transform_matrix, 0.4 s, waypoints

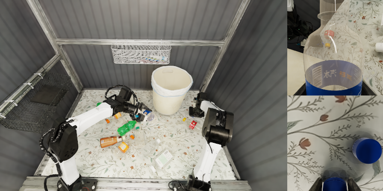R 462 -432 18, 30 -8 -95, -18 -98 3, 29. L 333 -74 206, -6 -88 -47, -63 40 -67, 56. Camera -62 -59 809, 68 2 -74, 2 -100 -1
right matrix: 0.936 -0.181 0.301 0.462 -0.164 -0.983 -0.080 -0.432 0.311 0.025 -0.950 0.018; gripper: 0.029
left matrix: -0.774 -0.630 -0.059 0.333 -0.256 0.397 -0.882 -0.074 0.579 -0.667 -0.468 0.206; gripper: 0.056

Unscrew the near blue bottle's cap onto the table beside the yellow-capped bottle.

right matrix: 0.936 -0.181 0.303 0.462 -0.164 -0.983 -0.082 -0.433 0.312 0.027 -0.950 0.024; gripper: 0.049
left matrix: -0.774 -0.631 -0.058 0.333 -0.258 0.397 -0.881 -0.074 0.579 -0.667 -0.470 0.206; gripper: 0.016
